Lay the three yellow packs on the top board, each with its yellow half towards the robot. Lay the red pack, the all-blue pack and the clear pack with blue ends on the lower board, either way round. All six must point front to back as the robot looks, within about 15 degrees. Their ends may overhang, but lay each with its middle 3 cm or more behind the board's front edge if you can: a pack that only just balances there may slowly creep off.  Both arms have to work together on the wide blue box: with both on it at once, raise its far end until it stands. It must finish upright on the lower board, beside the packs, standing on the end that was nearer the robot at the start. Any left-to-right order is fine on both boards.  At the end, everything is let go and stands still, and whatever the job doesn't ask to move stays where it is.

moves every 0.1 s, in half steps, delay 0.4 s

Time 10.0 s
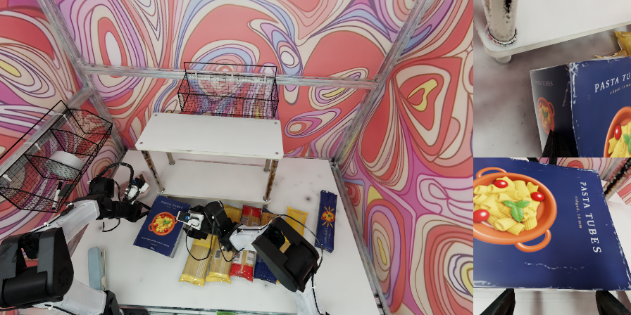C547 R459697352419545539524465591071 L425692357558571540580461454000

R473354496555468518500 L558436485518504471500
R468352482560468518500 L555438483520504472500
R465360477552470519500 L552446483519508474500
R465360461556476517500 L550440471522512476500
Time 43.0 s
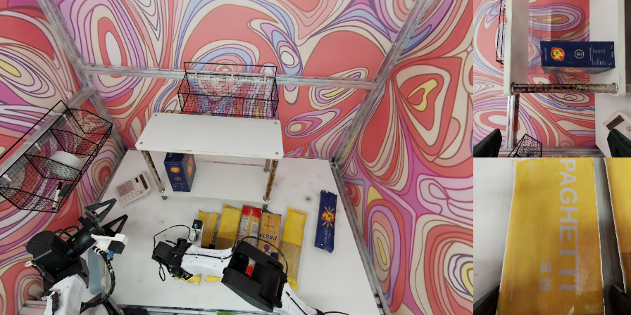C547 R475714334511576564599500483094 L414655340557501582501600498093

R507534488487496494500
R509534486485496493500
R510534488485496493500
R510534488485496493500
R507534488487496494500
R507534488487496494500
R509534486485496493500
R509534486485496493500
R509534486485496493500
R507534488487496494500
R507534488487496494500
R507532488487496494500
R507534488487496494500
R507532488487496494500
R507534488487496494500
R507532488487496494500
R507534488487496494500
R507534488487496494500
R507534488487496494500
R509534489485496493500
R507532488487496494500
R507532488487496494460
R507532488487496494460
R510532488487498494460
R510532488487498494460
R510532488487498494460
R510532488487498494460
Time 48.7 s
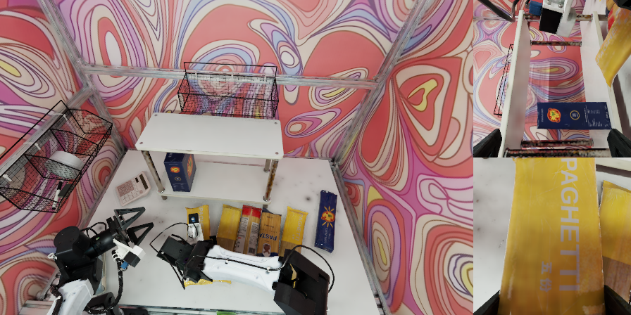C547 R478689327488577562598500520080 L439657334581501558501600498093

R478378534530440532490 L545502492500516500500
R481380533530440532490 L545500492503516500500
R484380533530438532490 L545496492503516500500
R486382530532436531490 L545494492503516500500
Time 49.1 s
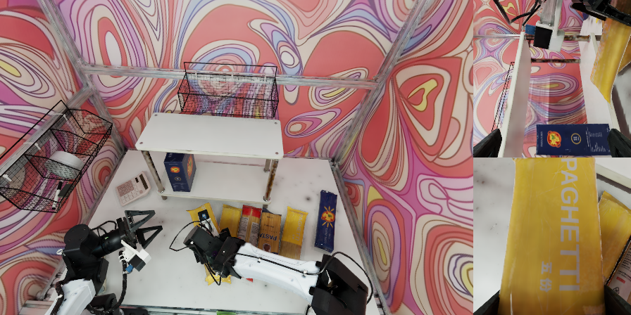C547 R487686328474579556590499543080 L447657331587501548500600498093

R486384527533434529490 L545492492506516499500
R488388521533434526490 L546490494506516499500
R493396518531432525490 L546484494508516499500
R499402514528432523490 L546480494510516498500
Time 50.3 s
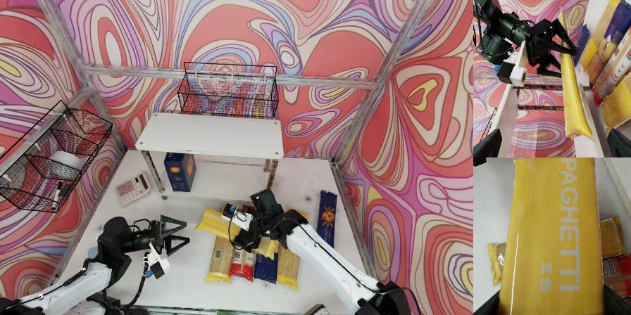C547 R509676331443580520533500594080 L470663324598504518497600491093

R491434492511452527490 L535472511511502496500
R478438492511466527490 L557474515508500496500
R470442496509478528490 L570470521509498495500
R466444504509486528490 L564470523509496495500
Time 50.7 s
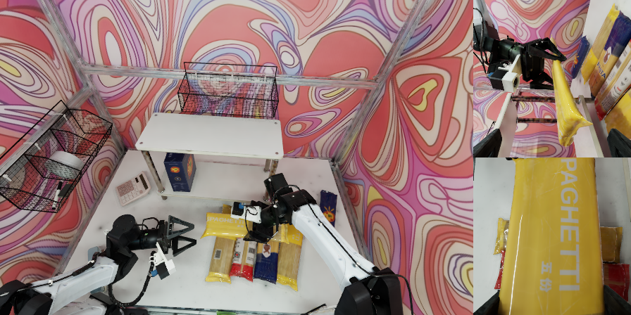C547 R515673332441580503504499600080 L476663323599504510497600493093

R465444508509492528490 L555470527509492495500
R464444512509494528490 L548468526511492493500
R466444514509494528490 L548468523509494495500
R466444514507496529490 L541468523508494493500
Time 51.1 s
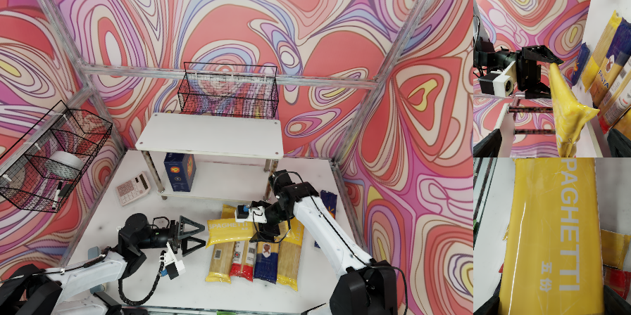C547 R518672329441580495490499599080 L485664322600505506496600493093

R466444514507496529490 L533466519509496492500
R465444515507496529490 L527470517508496493500
R465444515507496529490 L526470516508496493500
R466444514507496526490 L526468513509498492500
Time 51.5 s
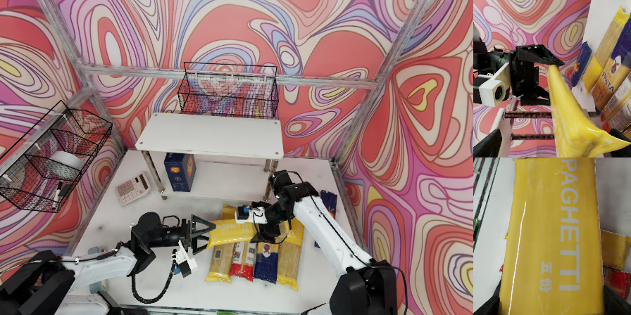C547 R518672329441580494488499599080 L492664324600505508495600493093

R466444514507496526490 L527468514508498493500
R465446515507498526490 L527470511508498493500
R465446515507498526490 L521466512509498492500
R466448514507498526490 L515470510508498493500
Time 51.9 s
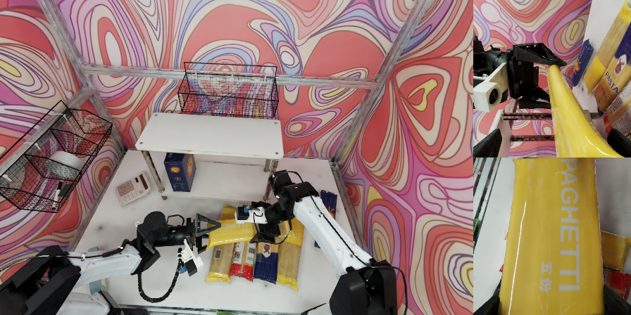C547 R518672329441580494488499599080 L495664325599505509495600493093

R467448515507498526490 L511472512508498493500
R467448515507498526490 L511468509508500493500
R466448514507498526490 L509468508508500493500
R466448514507498526490 L509470508508500493500
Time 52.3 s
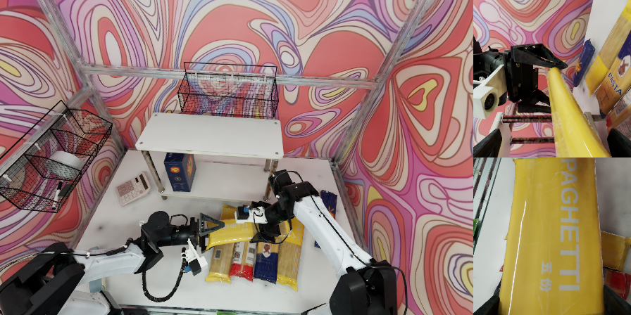C547 R518671329441580494488499599080 L498664325599506509495600494093

R466448514507498526490 L509470508508500493500
R466448514507498526490 L509470508508500493500
R466448514507498526490 L509470508508500493500
R466450514507496526490 L509470508508500493500
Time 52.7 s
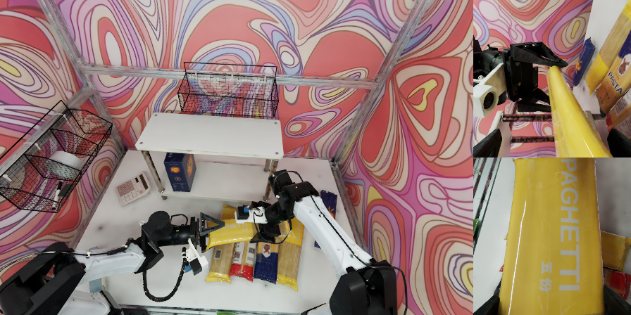C547 R518671329441580494488499599080 L498664326599505510495600494093

R471460510504498524490 L509470508508500493500
R477472502501498518490 L509474505507500495500
R484482497499498514490 L506484502504500495500
R486484499497498513490 L503492500
R486484499497498513490 L500494500
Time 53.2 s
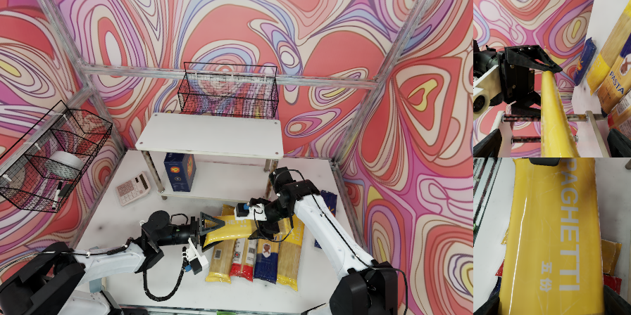C547 R516667331437577496487494599080 L498663326599505510496600495093

R486486499497498513490
R486486499498498512490
R486486499498498512490
R486486499498498512490 L500498500501500498460
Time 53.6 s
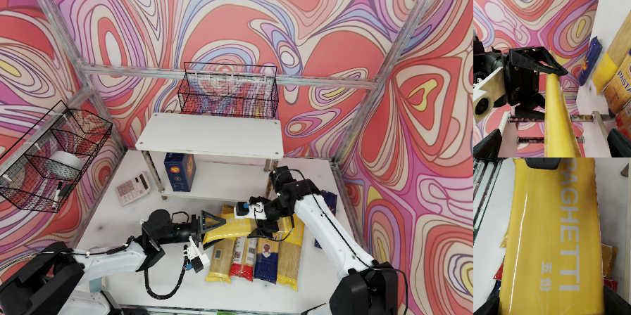C547 R515666331436576496487494599080 L499660327599503510497600497093

R487486497498498512490 L500498500500500500460
R486486499498498512490 L500500500500500500460
R488488498498498512490 L500502500500500500460
R490488500498500509490 L500502500500500500460
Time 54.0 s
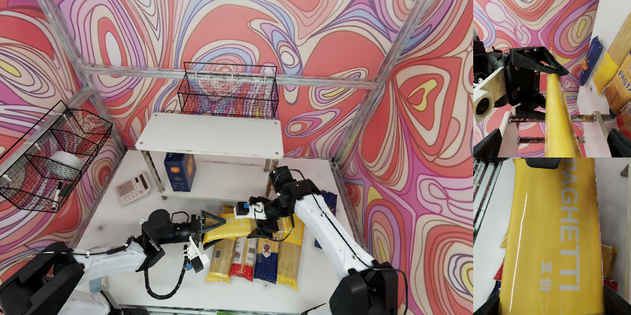C547 R515666331435576496487494599080 L499660327599502510498600497084

R493492499499500507490 L500496500501500498474
R492492501 L500496500501500498478
R492494501 L500496500501500498479
R492494501 L500496500501500498479
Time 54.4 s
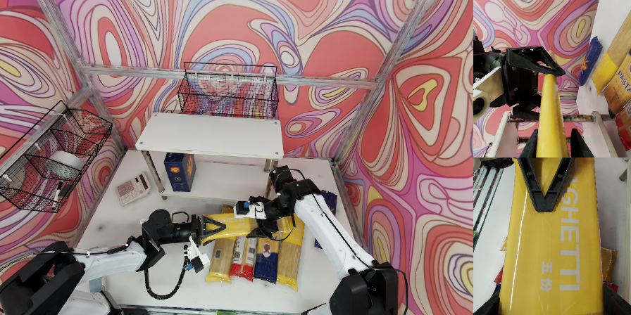C547 R514665331434575496487494599080 L499661327599503510498600497025

R493494502
R493494502
R493494502
R492494501
R492494501
R492494501
R493494502
R493494502
R493494502
R492494501
R492494501
R492494501
R493494502
R493494502
R493494502
R493494502
R493494502
R493494502
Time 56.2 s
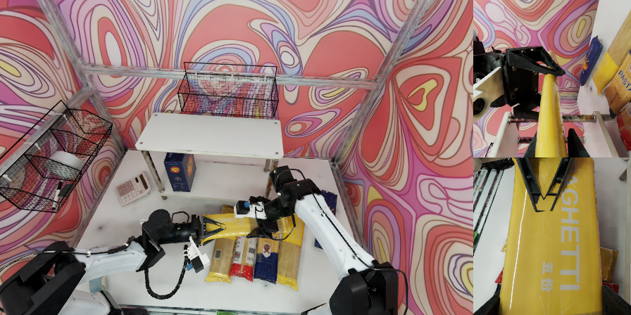C547 R514665331433574495487495599080 L499660327599502510498600497021

R493494502
R493494502
R495496503
R496496502
R501504498498500499516
R505510497497500495516
R519510489490504490514
R542524477480510474500 L498492499
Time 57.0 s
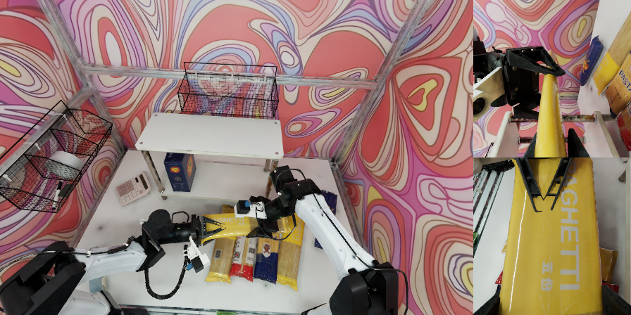C547 R514665331433574495488495599080 L499660327599502510498600497021

R557502474474520471500 L500480497509502495490
R567478474469530475500 L500478497511502493490
R584474475471542479500 L500478497511502493490
R593482467473546483500 L498478496511502493490
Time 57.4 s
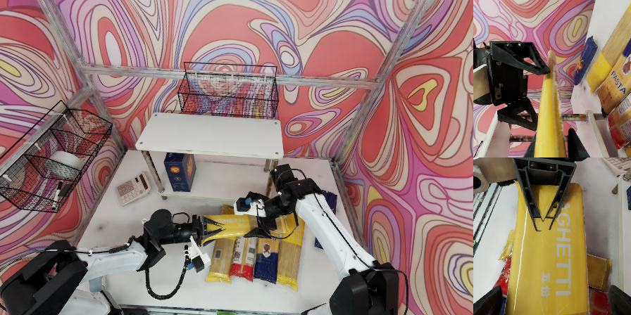C547 R512662332428569496487492599094 L499663327599505511495600492021

R602506459476550485500 L498478496512502494490
R605526459476550488500 L498478496512502494490
R604546461473550489500 L498478496512502494490
R595550469474546487500 L500478497512502494490
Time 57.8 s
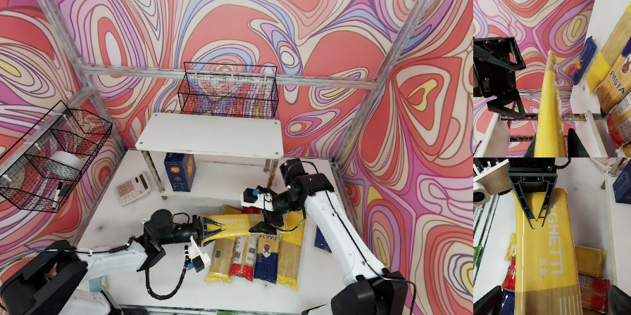C547 R518654333427569502500497600094 L499663327599506511495600492021

R574550472474536487500 L500478497512502494490
R563550473477530487500 L500478497512502494490
R557550474476526488500 L500478497512502494490
R554550474476524488500 L500478497512502494490
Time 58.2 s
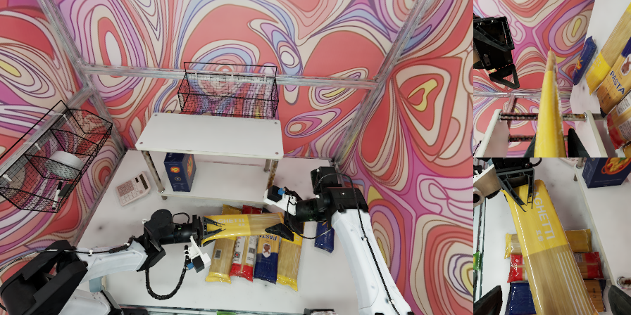C547 R532649331427565520525498597094 L499663327599506511495600492021

R547548477479522488500 L500478497512502494490
R540550473476518488500 L500478497511502493490
R534550474476514488500 L500478497509502495490
R533550475476514488500 L500480497507502495490
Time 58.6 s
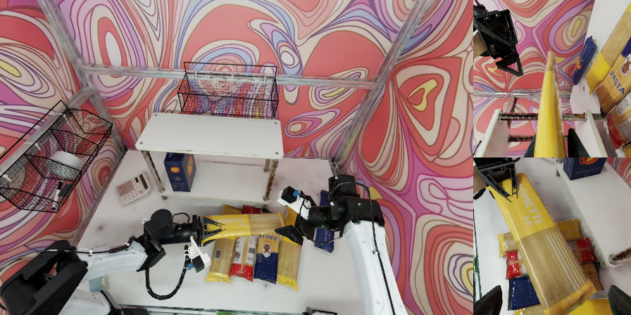C547 R540649330429563531539499592094 L499663327599506511495600492021

R534552474476514488500 L498484499505500497490
R535552472476516488500 L498484499505500497490
R530550473477512487500 L498484499505500497490
R524550473476510485500 L498484499504500495490
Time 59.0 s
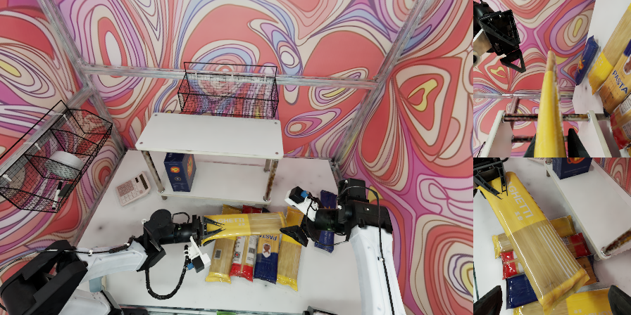C547 R544649330430562536545499589094 L499663327599505511496600494021

R519552474474506487500 L498484499504500495490
R517552475474506487500 L498484499504500495490
R517552475474506487500 L498484499
R517552475474506487500 L498486499
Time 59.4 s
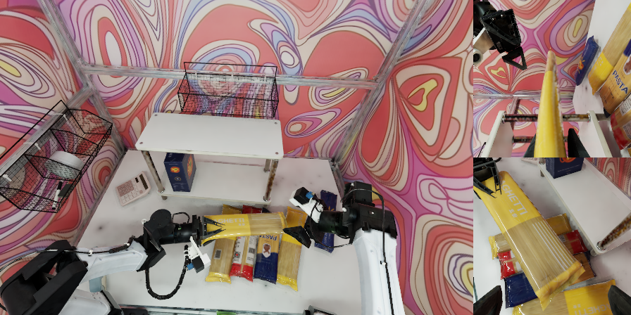C547 R547649330432561540549499587094 L499663327599505510496600495021

R517552475474506487500 L498486499
R517552475474506487500 L498486499
R518548478476506485500 L498486499
R518538484481506485500 L498486499
R519528489486504486500 L498486499
